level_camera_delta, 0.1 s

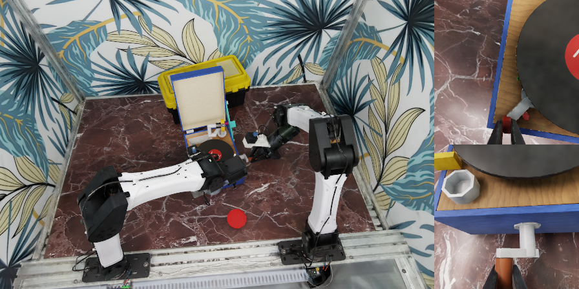R 121 820 473, -67 70 -26, -25 11 96, 15. L -63 772 364, -22 86 46, 91 0 42, 11. Camera 882, -1 84 55, 100 1 0

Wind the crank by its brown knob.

R495479508498501503485 L498517492492501503489
